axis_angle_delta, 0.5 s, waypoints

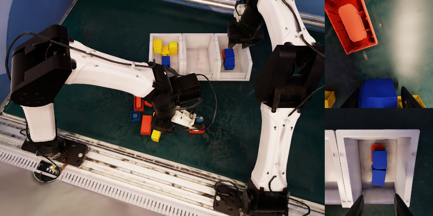R 486 -172 119, 15 3 -99, 27 -96 1, 41. L 176 -23 25, -2 -16 -99, -100 6 1, 58. Camera -87 -78 699, 42 13 -90, 28 -96 -1

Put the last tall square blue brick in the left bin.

right position: 0.0 0.0 0.0; gripper: 4.0
left position: 0.2 -0.5 0.0; rotation: -0.89 -0.45 0.05 1.5; gripper: 5.5
